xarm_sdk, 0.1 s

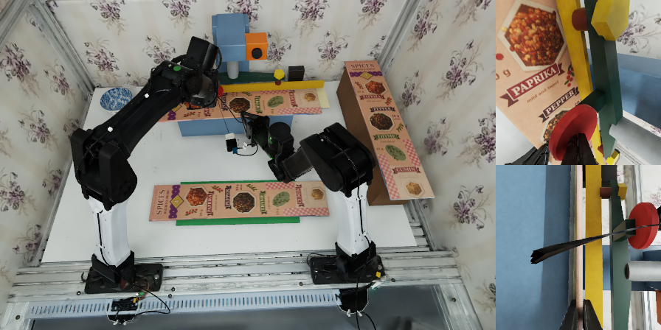R 459 -38 144, 84 54 -1, 2 0 100, 4. L 484 55 232, 64 -16 -75, 73 -18 66, 0. Camera -145 -25 840, 52 -2 -86, -4 -100 0
right.set_servo_cartesian([458.8, -37.6, 144.3, 90.8, -0.6, 122.7])
right.set_gripper_position(34)
left.set_servo_cartesian([484.4, 55.2, 232.3, 138.5, 0.0, 76.2])
left.set_gripper_position(0)

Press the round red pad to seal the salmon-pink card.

right.set_servo_cartesian([462.6, -41.5, 137.4, 91.9, -1.7, 121.3])
right.set_gripper_position(0)
left.set_servo_cartesian([452.4, 85.7, 272.9, 142.6, 0.7, 78.6])
